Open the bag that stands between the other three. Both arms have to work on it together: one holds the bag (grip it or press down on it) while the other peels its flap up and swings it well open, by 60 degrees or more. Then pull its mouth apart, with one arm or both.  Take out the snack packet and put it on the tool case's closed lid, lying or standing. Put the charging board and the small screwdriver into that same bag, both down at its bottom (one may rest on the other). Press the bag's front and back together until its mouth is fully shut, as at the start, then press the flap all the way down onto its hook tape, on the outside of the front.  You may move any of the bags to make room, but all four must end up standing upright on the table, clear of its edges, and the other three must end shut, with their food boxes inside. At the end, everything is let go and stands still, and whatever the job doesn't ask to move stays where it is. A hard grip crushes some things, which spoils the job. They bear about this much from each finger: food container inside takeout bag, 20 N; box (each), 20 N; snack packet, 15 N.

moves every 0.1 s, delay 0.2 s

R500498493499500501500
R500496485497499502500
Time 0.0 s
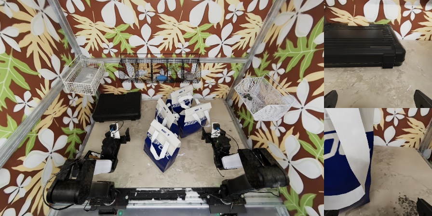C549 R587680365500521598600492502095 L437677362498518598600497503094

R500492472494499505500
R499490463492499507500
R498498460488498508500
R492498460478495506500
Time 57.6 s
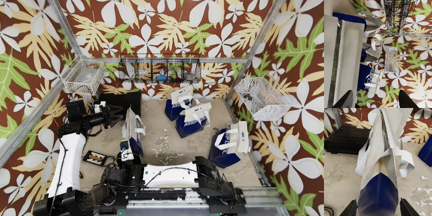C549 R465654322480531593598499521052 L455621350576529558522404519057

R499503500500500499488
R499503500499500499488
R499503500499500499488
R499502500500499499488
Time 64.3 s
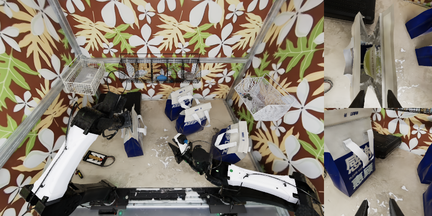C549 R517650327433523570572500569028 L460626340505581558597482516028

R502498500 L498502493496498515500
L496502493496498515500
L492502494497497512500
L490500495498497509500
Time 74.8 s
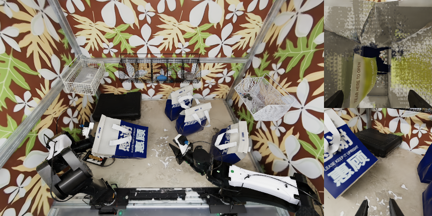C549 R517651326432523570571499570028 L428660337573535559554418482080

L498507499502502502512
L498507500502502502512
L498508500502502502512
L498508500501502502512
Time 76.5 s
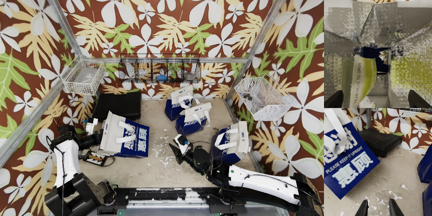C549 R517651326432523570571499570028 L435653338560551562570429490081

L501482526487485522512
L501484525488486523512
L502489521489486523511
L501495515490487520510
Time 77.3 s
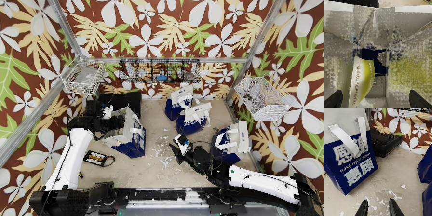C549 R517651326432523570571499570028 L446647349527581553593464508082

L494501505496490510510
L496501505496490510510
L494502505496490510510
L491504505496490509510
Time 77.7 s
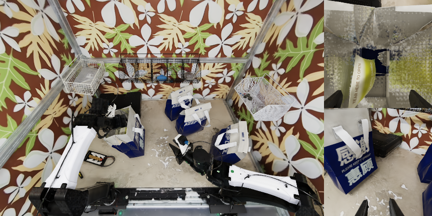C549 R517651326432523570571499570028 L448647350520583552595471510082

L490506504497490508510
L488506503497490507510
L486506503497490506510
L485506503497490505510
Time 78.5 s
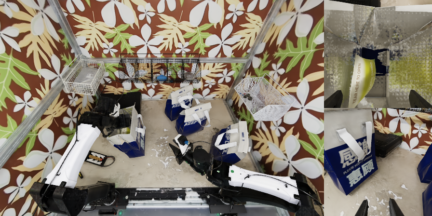C549 R517651326432523570571499570028 L451646350515584551597476510082

L486506501497493505510
L486506500498494506510
L486506500498494506510
L486506500498494506510
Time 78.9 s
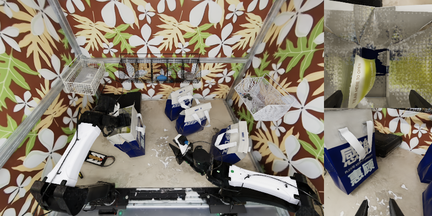C549 R517651326432523570571499570028 L451646351515585551596476513082

L487506500498495506510
L487506500498495506510
L487506500498495506510
L488505500498496505510
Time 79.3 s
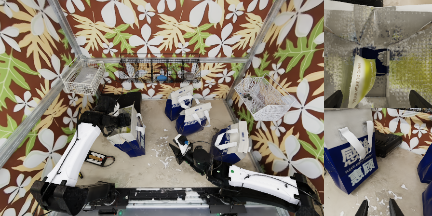C549 R517651326432523570571499570028 L450646351514585551596476514083

L490505499498497504510
L491504499498497504510
L492504499498497504510
L498501499499500501489
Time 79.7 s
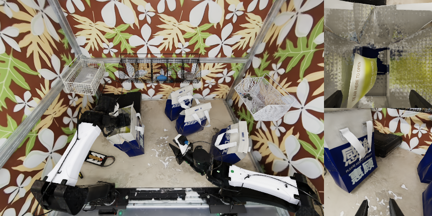C549 R517651326432523570571499570028 L449647351512585551596478515083

L505498499500503498489
L500504496498505505487
L500506493497509510495
L499510493496509513489
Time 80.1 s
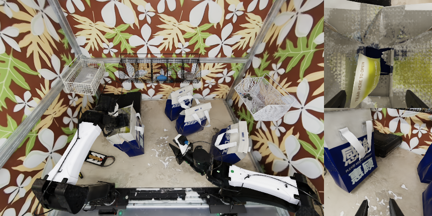C549 R517651326432523570571499570028 L448648351508586550597481517073

L500514493495508514492
L503517495494506513488
L505519495494505513491
L506520496495504512487
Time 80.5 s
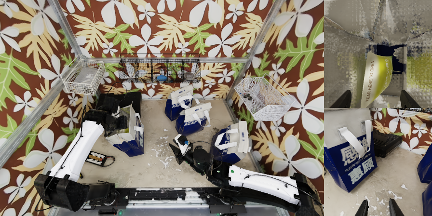C549 R517651326432523570571499570028 L445652350496589546599497514059

L505520496497503510491
L505519498498502507490
L506516500500501503494
L508509503
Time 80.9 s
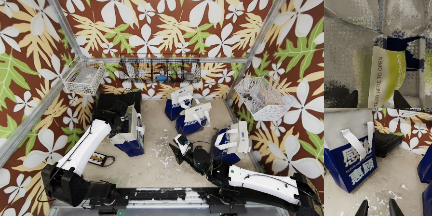C549 R517651326432523570571499570027 L444659349482590539598515510044

L511507503502501497500
L513505503502501495500
L514506502501501495500
L514507500499501493500
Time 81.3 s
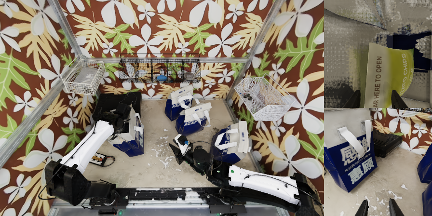C549 R517651326432523570571499570027 L444663348477590538597521510040

L514507499498500492500
L515507497496500490500
L516508496496500489500
L516506496496501490500
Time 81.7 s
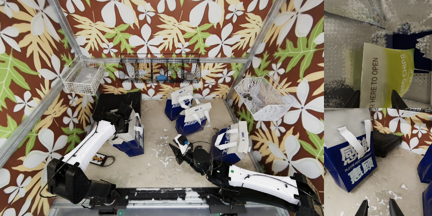C549 R517651326432523570571499570027 L444665348477590536597521510040

L516503495497501490500
L514502496498501491500
L514501496498501491500
L513501496499501492500
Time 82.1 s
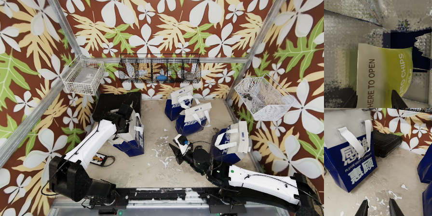C549 R517651326432523570571499570027 L445666348478591534598520510040

L513501496499501492500
L512500496499501493500
L509500497499501494500
L506499498499501496500
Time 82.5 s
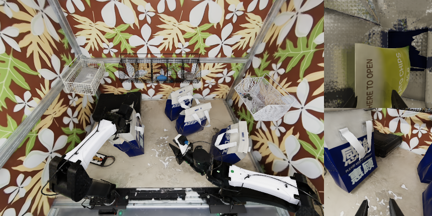C549 R517651326432523570571499570027 L446667348481592534598517510040

L503498498
L502498499
L500497500
L499497500
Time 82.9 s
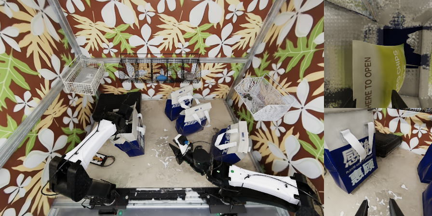C549 R517651326432523570571499570027 L448667347485593532599512509040

L499497501
L499497501
L499497501
L499497501
L500497501
L500498501
L500498502
L499498502
L499499501
hold
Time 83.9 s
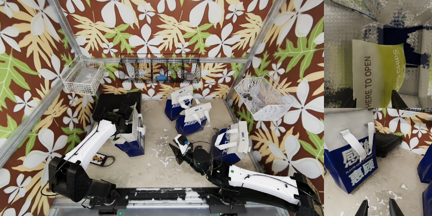C549 R517651326432523570571499570027 L448667347486594532599512509040

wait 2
L504502499499500493500
L509504498498500484500
L515507497497500479505
L518510497497501479505
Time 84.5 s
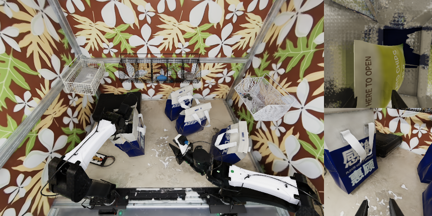C549 R517651326432523570571499570027 L449667347487594532599510510040

L521513496496503481500
L519513497496503483500
L518511498497503485500
L517510498497503487500
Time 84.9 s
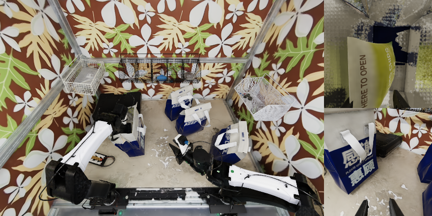C549 R517651326432523570571499570027 L451668346503595531599494511044

L516510498497503488500
L514509498497502489500
L511508499498501492500
L508507500498501494500
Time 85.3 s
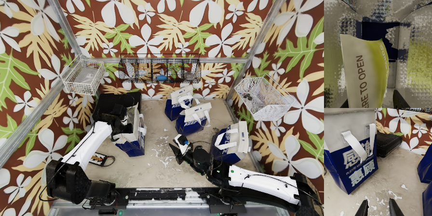C549 R517651326432523570571499570027 L454669346512595529598484510044

L506507500499501495478
L506507500499501496478
L505507500499500496488
L504506500498500497500
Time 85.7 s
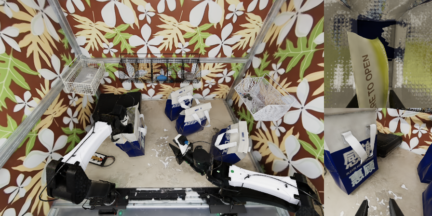C549 R517651326432523570571499570027 L456669346516595528598481510029

L504506499498500497500
L503506499
L502505499
L501505498
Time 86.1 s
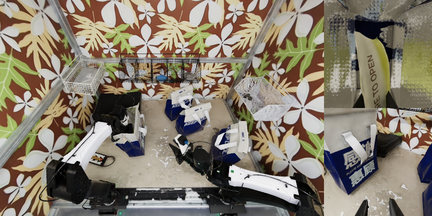C549 R517651326432523570571499570027 L456670346518594529597479509023

L500504498
L499504498
L499504498
L499503498
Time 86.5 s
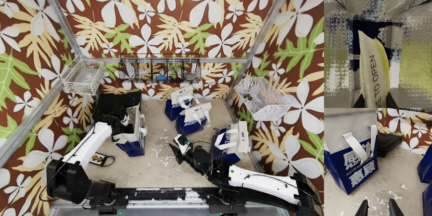C549 R517651326432523570571499570027 L457670346519594528597477509023

L498503498
L498502498
L498502498
L498502498
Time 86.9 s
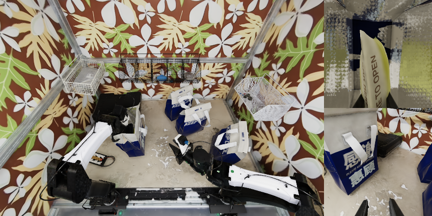C549 R517651326432523570571499570027 L457670346520594528597477509023

L498502498499500501504
L498501498
L498501498
hold
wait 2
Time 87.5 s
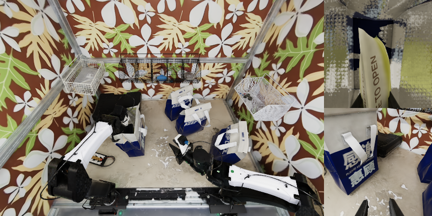C549 R517651326432523570571499570027 L457671346519594527597477510026

L500498500501500500493
L500498500501500500493
L500498500501500500495
L500498500
L500498500
L500498500
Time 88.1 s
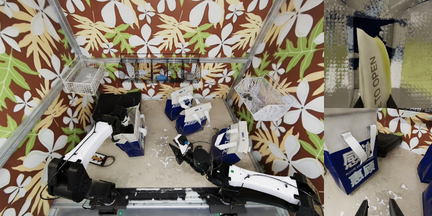C549 R517651326432523570571499570027 L457671345519595526597478510022

hold
L500498501
L500498501
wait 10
L502496502500501503500
L503494502500501505500
L506488504500501509500
L510483507500501512500
L514481509500500514500
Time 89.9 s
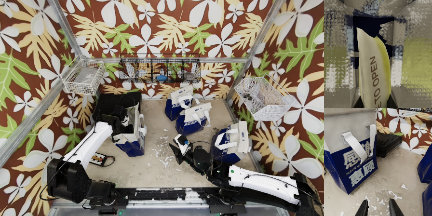C549 R517651326432523570571499570027 L456671345516595526598481510022

L514483507499499515500
L510479504498497514500
L507474502498497512500
L502463500503496508500
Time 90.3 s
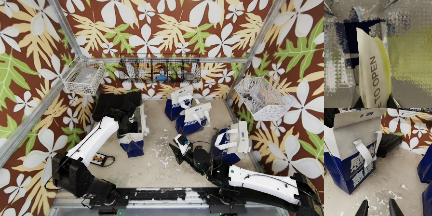C549 R517651326432523570571499570027 L462664346505596526600494506022

L500456496506497505500
L498451493509497504500
L499445492513498503500
L499441489518498502500
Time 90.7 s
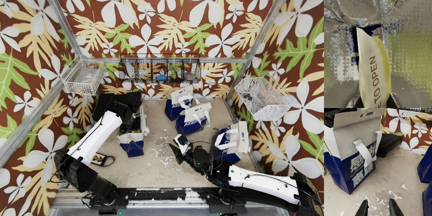C549 R517651326432523570571499570027 L464653347497596529600501507022

L498441487521498502500
L498444485523497502500
L498445485525496502500
L497446487526496502500
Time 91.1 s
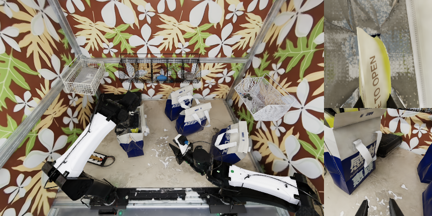C549 R517651326432523570571499570027 L465636342496589545600502506022

L495445489528495501500
L491446495528492498500
L487447500528489495500
L485447505527487492500
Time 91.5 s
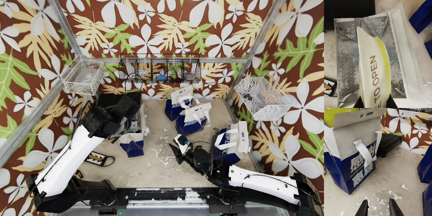C549 R517651326432523570571499570027 L465621335495576565600503504022

L486447507528487490500
L492458509522490491500
L497471509516493493500
L501481509510495495500
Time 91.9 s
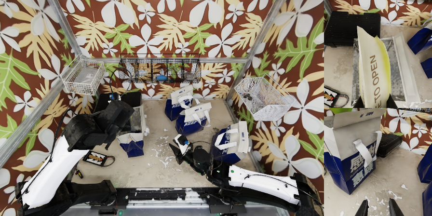C549 R517651326432523570571499570027 L460610333492560580599497512022

L505487509507497496500
L506489508506498496500
L507489507505499496500
L507491506504499496500
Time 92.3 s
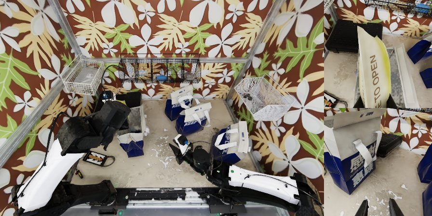C549 R517651326432523570571499570027 L459606334490554583599494516022

L505494505503499497500
L503496503
hold
hold
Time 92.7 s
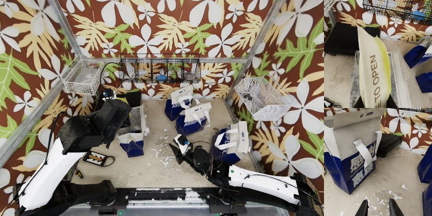C549 R517651326432523570571499570027 L460604336490551585598490517022

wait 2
L494501500500499499500
L488502500500497497500
L474503502502492492500
L462505502503489488500
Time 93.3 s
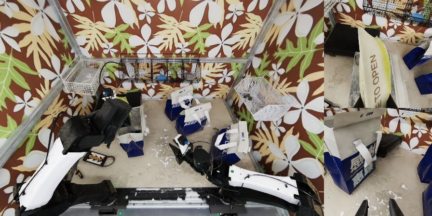C549 R517651326432523570571499570027 L460603336490550586598489518022

L470505500502491489500
L473504501503493487500
L474505504503493486500
L476509506501493487500
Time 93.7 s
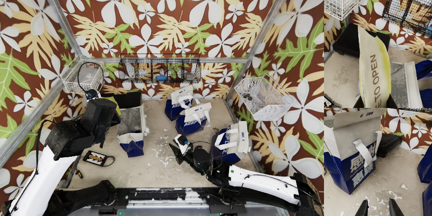C549 R517651326432523570571499570027 L448603336482548586593480531022

L475506505503494486500
L475505506504494484500
L478506506503495486500
L480508509504496485500
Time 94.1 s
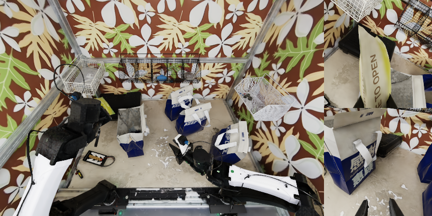C549 R517651326432523570571499570027 L436605337474548584584467544022

L481512513506495484500
L487512512505497486500
L491516516507498484500
L491518520510498481500
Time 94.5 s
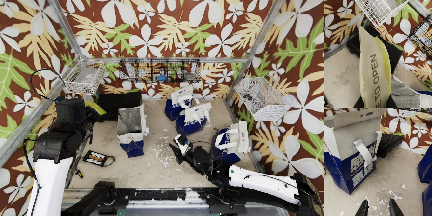C549 R517651326432523570571499570027 L424608339468549581571456555022

L493518518509499484500
L497520521509499483500
L501520525512500483500
L500523525512499483500
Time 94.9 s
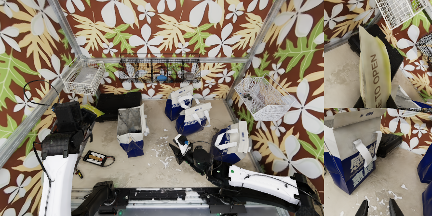C549 R517651326432523570571499570027 L418617343467551579558445560022

L497526526512497482500
L498522527513497482500
L498522528514497483500
L497523530513496483500
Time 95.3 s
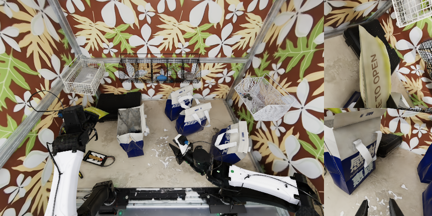C549 R517651326432523570571499570027 L416628349471552580545433559022

L497525533513496482500
L497523533513496482500
L498520536513497484500
L500516539513498486500
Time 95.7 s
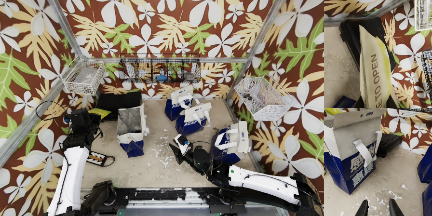C549 R517651326432523570571499570027 L414639357473551582529423557022

L500514543513499488500
L502506531511501492500
L503504532511502493500
L505503535511502493500
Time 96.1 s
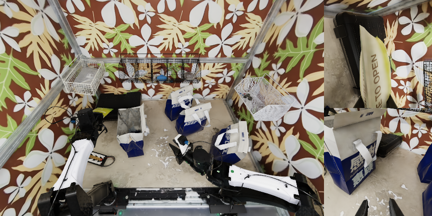C549 R517651326432523570571499570027 L412648367473549583515417554022

L506509543510502492500
L507508535508503493500
L505502536510502493500
L504495539513502493500
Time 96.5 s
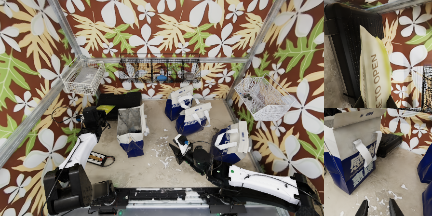C549 R517651326432523570571499570027 L412655377475548584508414551022

L504497547513502492500
L505497538511502493500
L505497537511502493500
L505496539512502493500
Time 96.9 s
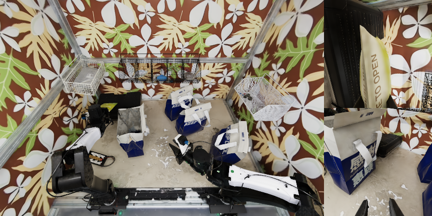C549 R517651326432523570571499570027 L411660388477546586501412547022

L504500546512502492500
L505500533510502494500
L504502531508503496500
L502502533508503498500
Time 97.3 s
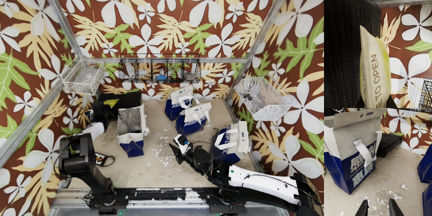C549 R517651326432523570571499570027 L411664400478542588495409542022

L501500533508504499500
L501506531507504499500
L502507528506504500500
L502504528507504500500
